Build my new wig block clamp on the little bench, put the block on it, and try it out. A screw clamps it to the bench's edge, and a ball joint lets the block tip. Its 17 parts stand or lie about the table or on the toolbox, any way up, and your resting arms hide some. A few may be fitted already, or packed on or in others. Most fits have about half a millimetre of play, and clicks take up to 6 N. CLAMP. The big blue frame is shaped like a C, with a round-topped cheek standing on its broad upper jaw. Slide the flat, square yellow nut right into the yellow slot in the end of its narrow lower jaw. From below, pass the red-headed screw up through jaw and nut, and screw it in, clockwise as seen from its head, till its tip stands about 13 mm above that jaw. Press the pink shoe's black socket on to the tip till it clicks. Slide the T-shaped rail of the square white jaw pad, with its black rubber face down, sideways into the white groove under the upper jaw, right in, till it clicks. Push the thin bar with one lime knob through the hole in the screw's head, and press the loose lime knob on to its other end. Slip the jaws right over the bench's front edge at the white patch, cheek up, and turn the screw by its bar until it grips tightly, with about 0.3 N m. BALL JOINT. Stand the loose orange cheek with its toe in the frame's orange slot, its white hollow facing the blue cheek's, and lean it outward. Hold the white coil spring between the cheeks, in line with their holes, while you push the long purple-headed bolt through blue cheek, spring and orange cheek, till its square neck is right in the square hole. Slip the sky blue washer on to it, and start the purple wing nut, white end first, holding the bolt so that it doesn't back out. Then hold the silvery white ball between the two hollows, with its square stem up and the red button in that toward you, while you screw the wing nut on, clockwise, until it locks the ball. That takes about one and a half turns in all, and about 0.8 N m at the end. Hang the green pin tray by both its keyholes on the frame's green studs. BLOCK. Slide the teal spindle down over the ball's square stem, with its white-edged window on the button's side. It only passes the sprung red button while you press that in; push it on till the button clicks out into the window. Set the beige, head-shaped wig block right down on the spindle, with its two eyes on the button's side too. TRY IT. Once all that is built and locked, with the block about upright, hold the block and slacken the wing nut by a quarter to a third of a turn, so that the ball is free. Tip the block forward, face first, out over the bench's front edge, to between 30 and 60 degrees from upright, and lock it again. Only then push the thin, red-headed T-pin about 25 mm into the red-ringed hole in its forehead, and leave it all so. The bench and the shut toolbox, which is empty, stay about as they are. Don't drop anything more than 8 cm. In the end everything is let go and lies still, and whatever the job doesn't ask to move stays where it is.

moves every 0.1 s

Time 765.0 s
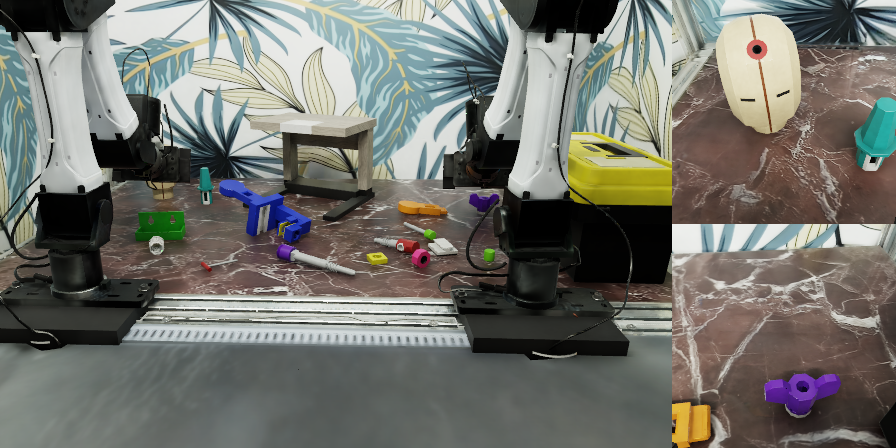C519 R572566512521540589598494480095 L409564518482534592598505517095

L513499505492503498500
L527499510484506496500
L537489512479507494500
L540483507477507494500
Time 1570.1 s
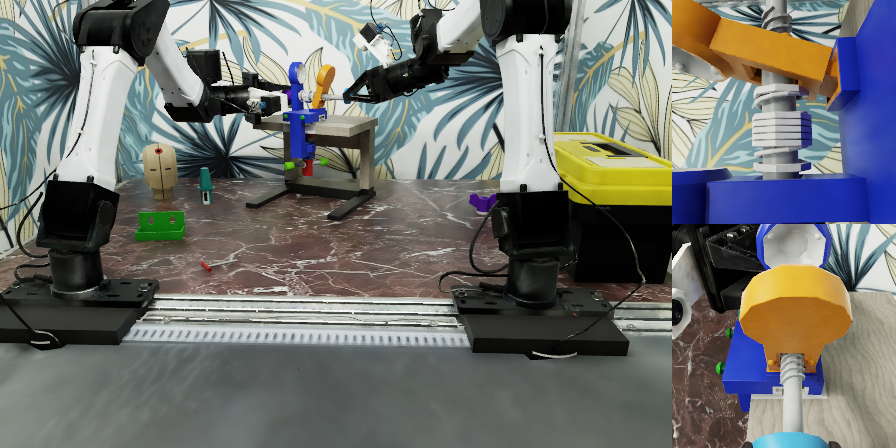C519 R504529530415534539542499591032 L477530547588497547502600503026

R489504509 L506500497497502501490
R490505511 L506500497497502501490
R488506511 L506500497497502501490
R487506511 L506500497497502501490
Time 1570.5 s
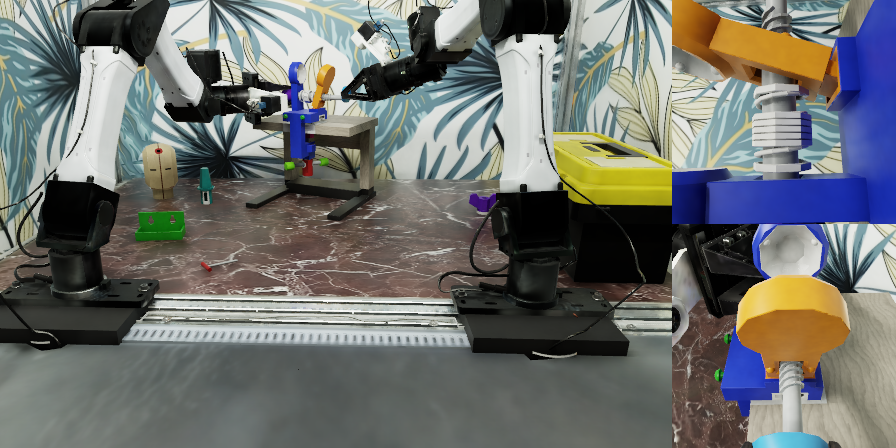C519 R504528531415535540543501590032 L477530547588497547502600503026

R484506511 L506500497497502501490
R481506512501500501490 L506500497497502501490
R480506513 L506500497497502501490
R481506513503499501490 L506500497497502501490
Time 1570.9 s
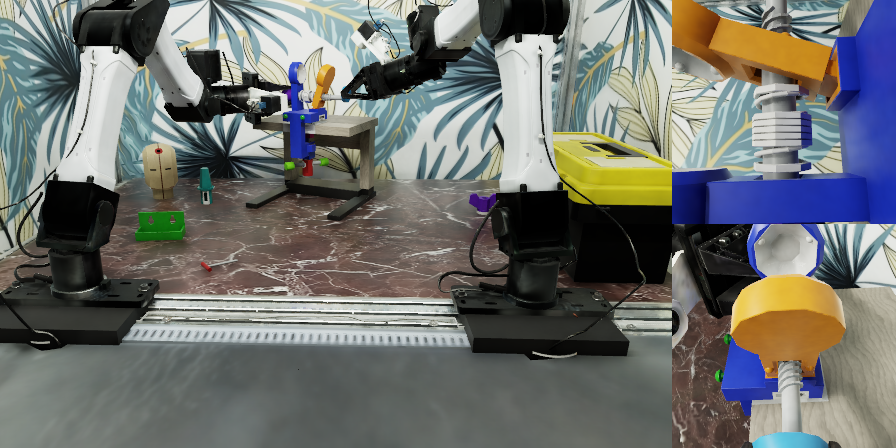C519 R504528531416536540544504590032 L477530547588497547502600503026

R481506512505499500490 L506500497497502501490
R481506512506499500490 L507500497497502501490
R481506512506499501490 L507500497497502501490
R481506512506499501490 L506500497497502501490
R481506512506499501490 L506500497497502501490
R481506512506499500490 L507500497497502501490
R481506512506499500490 L506500497497502501490
R481506512506499500490 L506500497497502501490
R481506512506499500490 L506500497497502501490
R481506512506499501490 L506500497497502501490
R480506512506499501490 L506500497497502501490
R480506512506499500490 L507500497497502501490
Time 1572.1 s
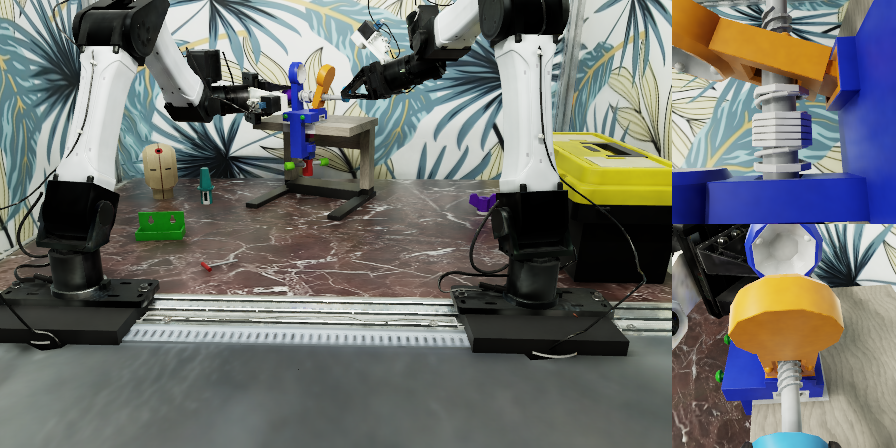C519 R504528531416536540544505590032 L477530547588497547502600503026

R500500500500500500490 L506500497497502501490
L506500497497502501490
L506500497497502501490
L506500497497502501490
R500502501 L506500497497502501490
R503503501 L506500497497502501490
R504504501 L506500497497502501490
R504506501 L506500497497502501490
R504505501 L506500497497502501490
R504505501 L506500497497502501490
R504505501 L506500497497502501490
R504505501 L506500497497502501490
R504506501 L506500497497502501490
R502505500 L506500497497502501490
R501505499 L506500497497502501490
R501505500 L506500497497502501490
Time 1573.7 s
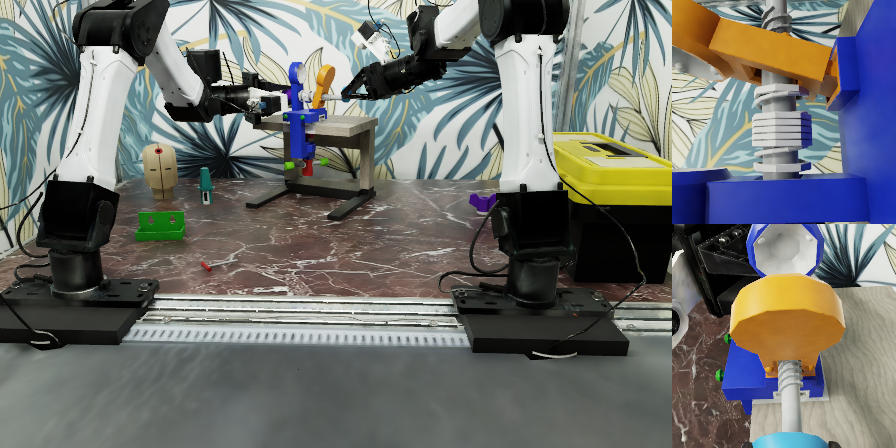C519 R504528531415536539544504590032 L477530547588497547502600503026

R501505500 L506500497497502501490
R501504500 L506500497497502501490
R502504500 L506500497497502501490
R501504500 L506500497497502501490
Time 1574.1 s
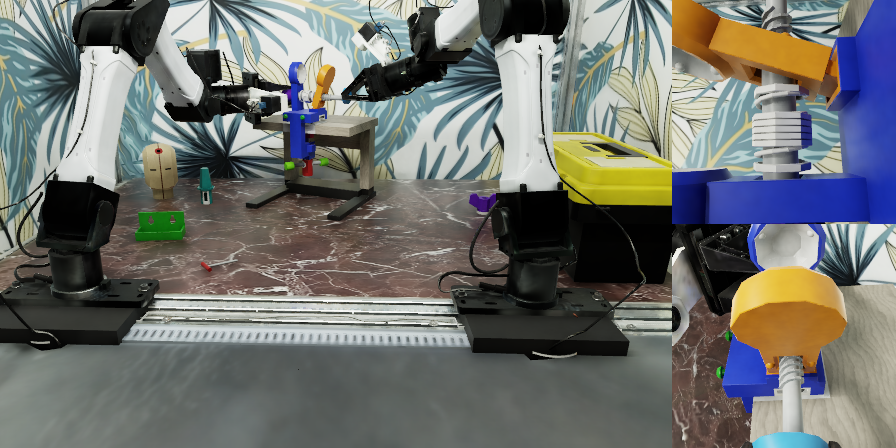C519 R504529531415536539543505590032 L477530547588497547502600503026

R501502500 L506500497497502501490
L506500497497502501490
L506500497497502501490
R500502501 L506500497497502501490
R500503502 L506500497497502501490
R498504502 L506500497497502501490
R497505502 L506500497497502501490
R495505503 L506500497497502501490
R493506504 L506500497497502501490
R492507504 L506500497497502501490
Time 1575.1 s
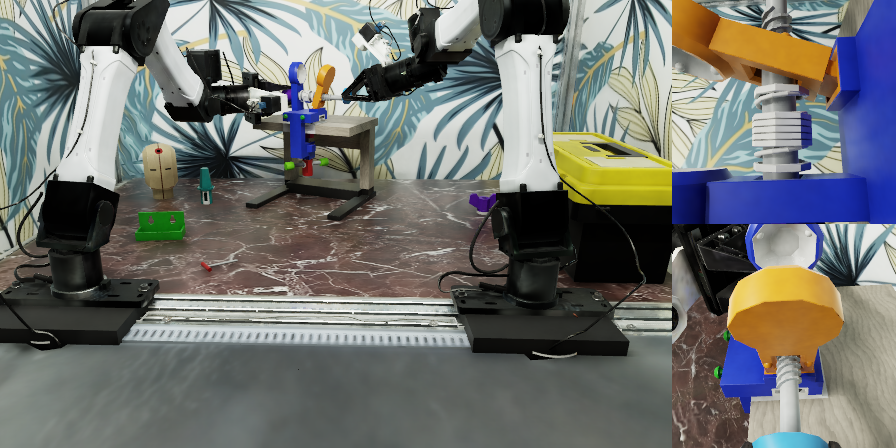C519 R504529531415535539543504590032 L477530547588497547502600503026

R493507505 L506500497497502501490
R493505505 L506500497497502501490
R494503504 L506500497497502501490
R494502503 L506500497497502501490
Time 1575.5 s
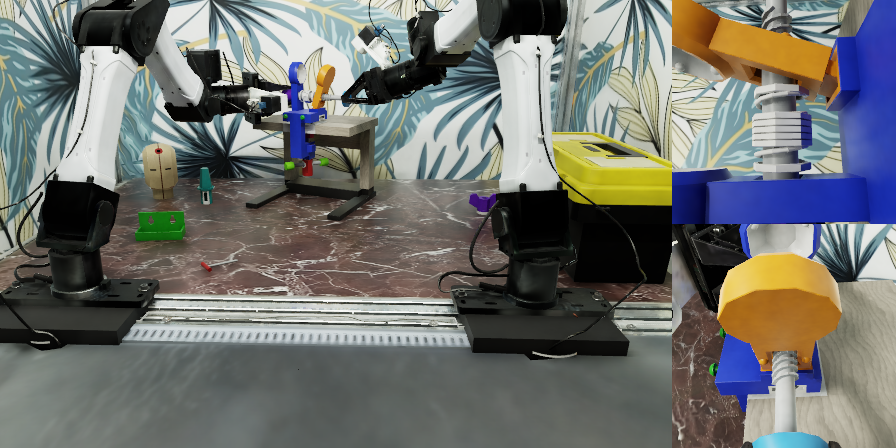C519 R504531531415536539543505590032 L477530547588497547502600503026

R494501503 L506500497497502501490
R494501503 L506500497497502501490
R494501503 L506500497497502501490
R495501503 L506500497497502501490
R497499503 L506500497497502501490
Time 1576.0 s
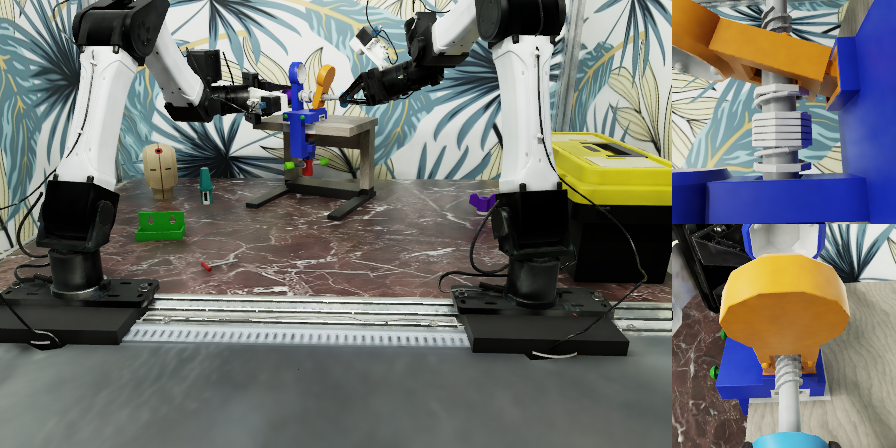C519 R503531532415536539543505590032 L477530547588497547502600503026

R498500503 L506501497497502501490
R499500502 L506500497497502501490
L506500497497502501490
L506500497497502501490
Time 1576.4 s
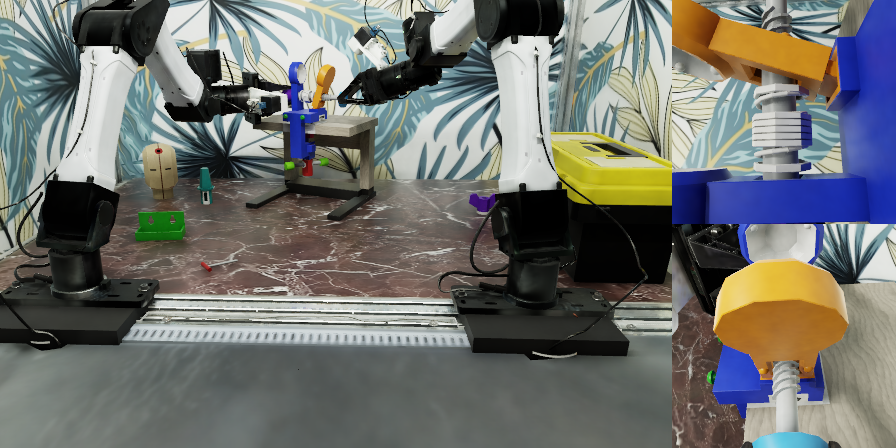C519 R502531532415536539544505590032 L477530547588497547502600503026

L506500497497502501490
R499499501 L506500497497502501490
R496499503 L506500497497502501490
R494499503 L506500497497502501490
R492499503 L506501497497502501490
R492499502 L506500497497502501490
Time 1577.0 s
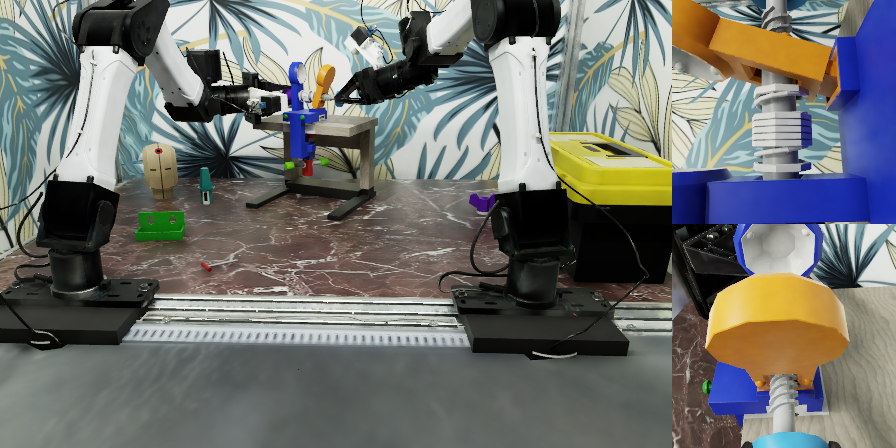C519 R501531533415536540544505590032 L477530547588497547502600503026

R492498502 L506500497497502501490
R495498501 L506500497497502501490
R497499500 L506500497497502501490
L506500497497502501490
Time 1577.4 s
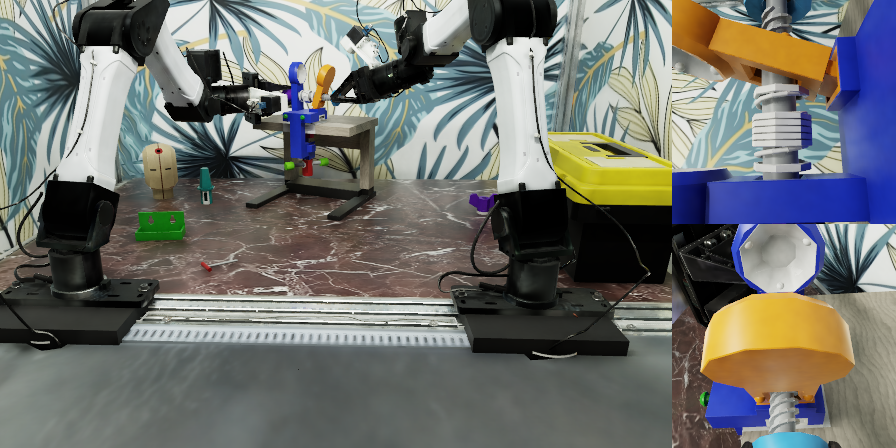C519 R499530534416536540544504590032 L477530547588497547502600503026

L506500497497502501490
L506500497497502501490
L506500497497502501490
L506500497497502501490
L506500497497502501490
L506500497497502501490
L506500497497502501490
L506500497497502501490
L506500497497502501490
L506500497497502501490
R499498499 L506500497497502501490
R499498499 L506500497497502501490
R498497499 L506500497497502501490
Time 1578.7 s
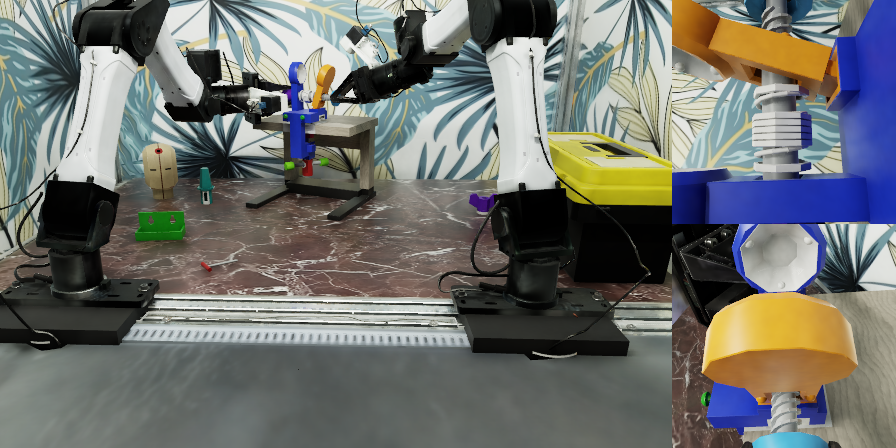C519 R499531534416536540544505590032 L477530547588497547502600503026

R497497500 L506500497497502501490
R496497501 L506500497497502501490
R495498502 L506500497497502501490
R495500503 L506500497497502501490
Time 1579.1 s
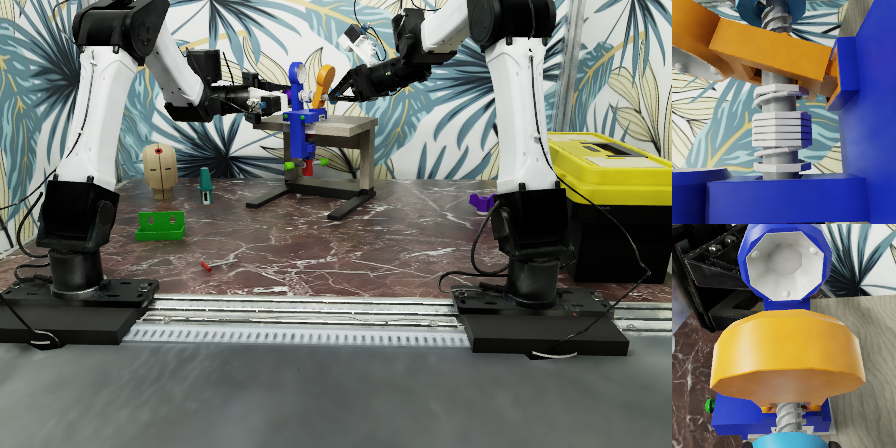C519 R497530534415536539544505590032 L477530547588497547502600503026

R494500504 L506500497497502501490
R494500504 L506500497497502501490
R493499505 L506500497497502501490
R493499505 L506500497497502501490
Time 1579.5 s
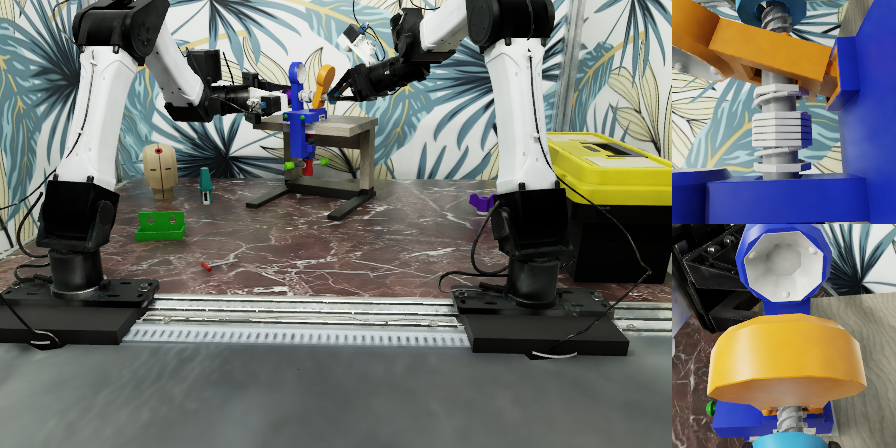C519 R497530534416537538544507590032 L477530547588497547502600503026

R493499505 L506500497497502501490
R493499504503500500490 L506500497497502501490
R493499504503500500490 L506500497497502501490
R493499504504500500490 L506500497497502501490
R493499504504500500490 L506500497497502501490
R493499504504500500490 L506500497497502501490
R493499504504500500490 L506500497497502501490
R493499504504500500490 L506500497497502501490
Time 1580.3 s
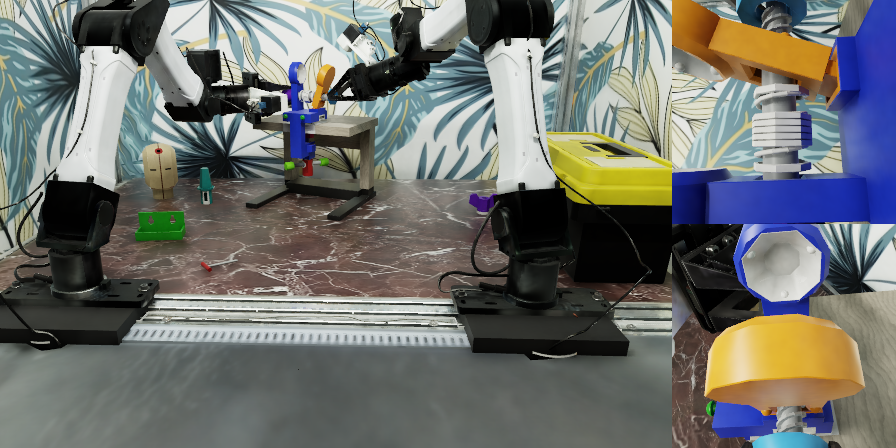C519 R497530534416538539544508589032 L477530547588497547502600503026

R494499504504500500490 L506500497497502501490
R494499503503500500490 L506500497497502501490
R500497500 L506500497497502501490
R504498498 L506500497497502501490
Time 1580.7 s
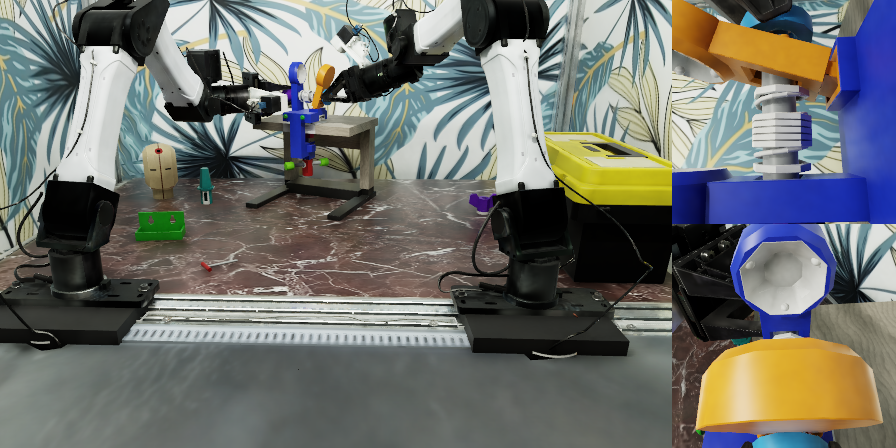C519 R494530536416537540545504589032 L477530547588497547502600503026

R504498498 L506500497497502501490
R504498498 L506500497497502501490
R504498498 L506500497497502501490
R503498498 L506500497497502501490
R503498498 L506500497497502501490
R502498497 L506500497497502501490
R501498497 L506501497497502501490
R501498497 L506500497497502501490
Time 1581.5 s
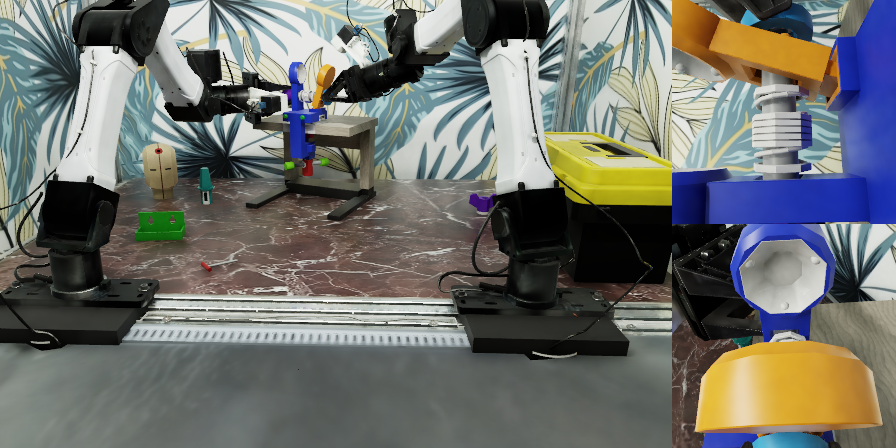C519 R494530536416537540544504589032 L477530547588497547502600503026

R501498497 L506500497497502501490
R500498497500499501514 L506500497497502501490
R500498497500499501511 L506500497497502501490
R500499497500499501510 L506501497497502501490
L506500497497502501490
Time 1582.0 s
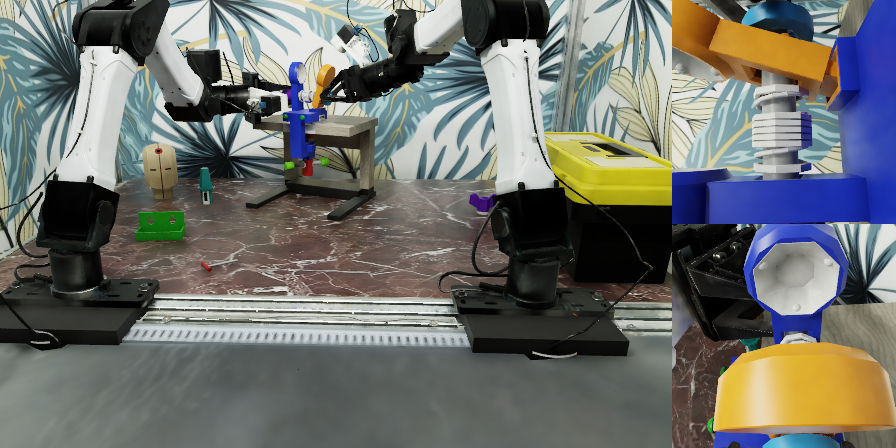C519 R494530534415536538542506590043 L477530547588497547502600503026

R502499501 L506500497497502501490
R502499501 L506500497497502501490
R514501494499501500500 L506500497497502501490
R525502487498500500500 L506500497497502501490
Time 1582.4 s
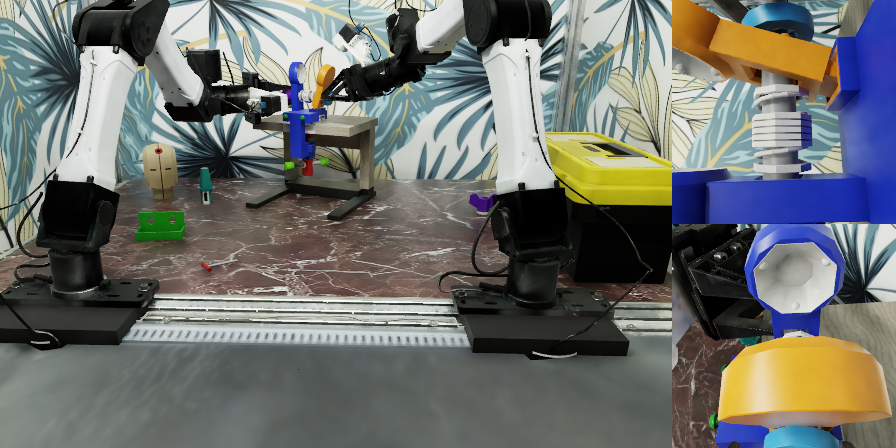C519 R496530533415536538543506590043 L477530547588497547502600503026

R534498481497500500500 L506500497497502501490
R538495479496499499500 L506500497497502501490
R531496482497499498500 L506500497497502501490
R532493484497499497500 L506500497497502501490
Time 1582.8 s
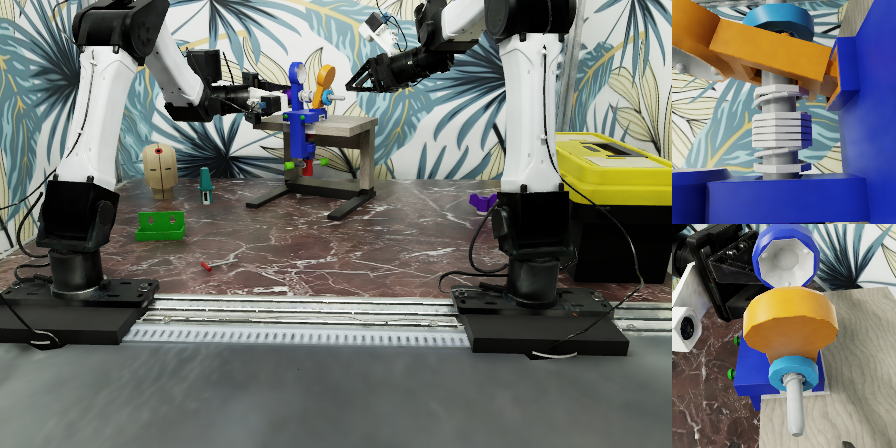C519 R508524528415536539544508589043 L477530547588497547502600503026

R535491484497500495500 L506500497497502501490
R538504496497503489500 L506501497497502501490
R538512508498506484500 L506500497497502501490
R526517512499505484500 L506500497497502501490
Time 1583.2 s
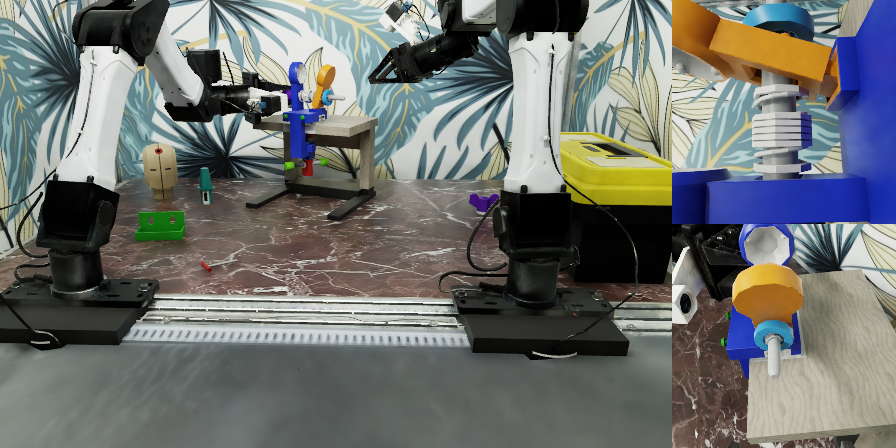C519 R519520527419542542548505588043 L477530547588497547502600503026

R525531517499505482500 L506500497497502501490
R528544523498505479500 L506500497497502501490
R526545524498504481500 L506500497497502501490
R529549523496504479500 L506500497497502501490
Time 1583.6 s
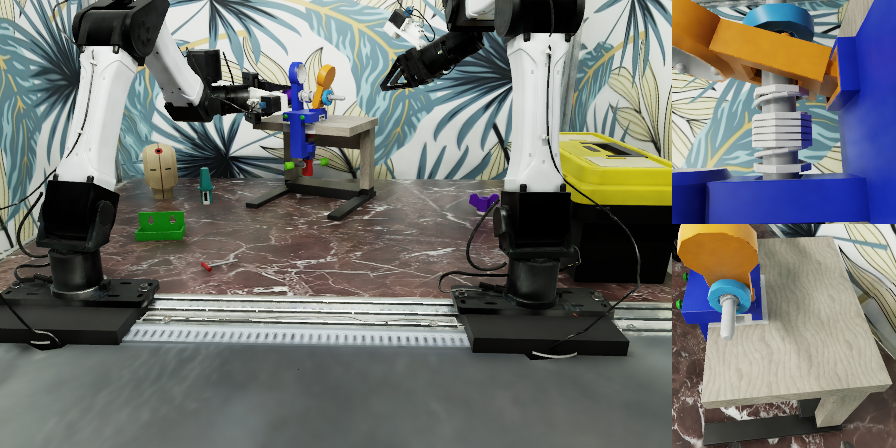C519 R525525531427551545551497586043 L477530547588497547502600503026

R531551519495503478500 L506500497497502501490
R529545517496502479500 L506500497497502501490
R533549515494501478500 L506500497497502501490
R535552512493500476500 L506500497497502501490
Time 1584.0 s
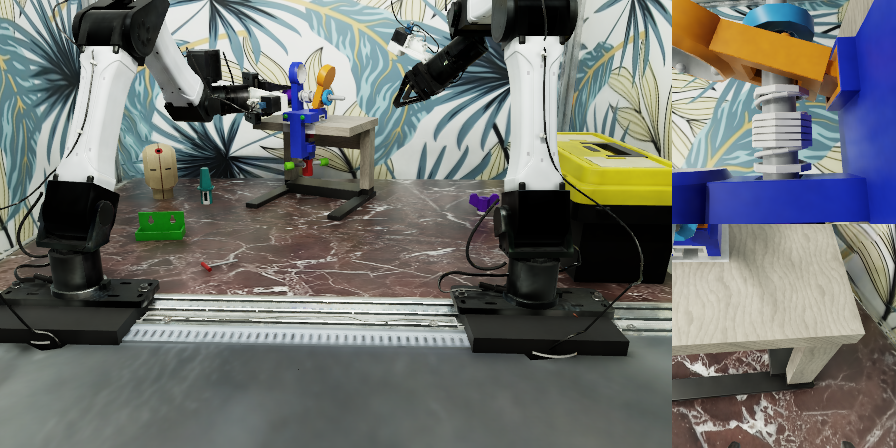C519 R532533535437562546551489585043 L477530547588497547502600503026

R531548510493500479500 L506500497497502501490
R534550506491499478500 L506500497497502501490
R537551503490498476500 L506500497497502501490
R532545503491497479500 L506500497497502501490
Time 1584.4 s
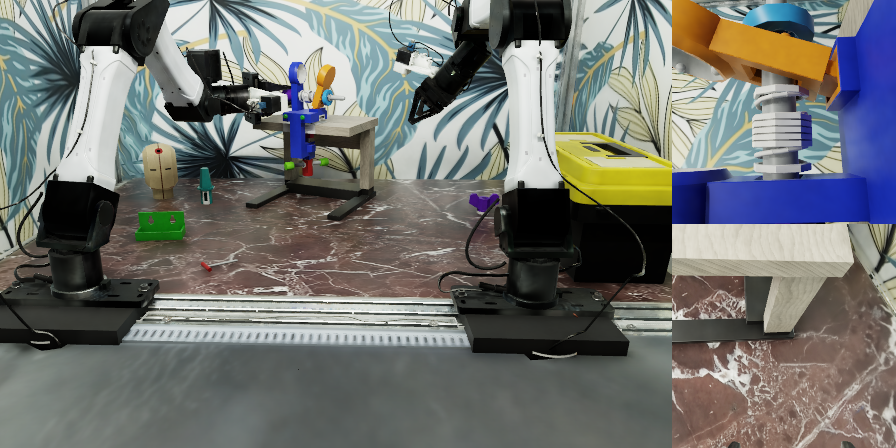C519 R542543537451576543548483586043 L477530547588497547502600503026

R535548499489496478500 L506500497497502501490
R537550496488494477500 L506500497497502501490
R532544496489495481500 L506500497497502501490
R535546492487493480500 L506500497497502501490
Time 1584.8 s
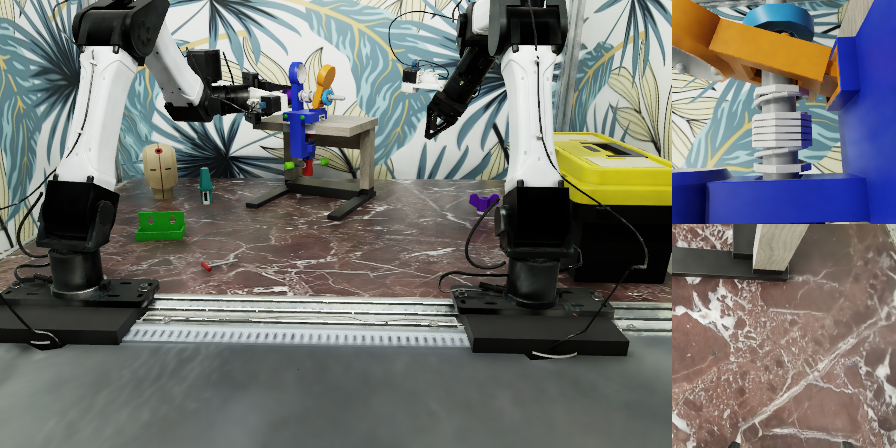C519 R550551537463585537541480589043 L477530547588497547502600503026

R537546490485492478500 L506500497497502501490
R530540492487493482500 L506500497497502501490
R533542487485492481500 L506501497497502501490
R536543483483490481500 L506500497497502501490
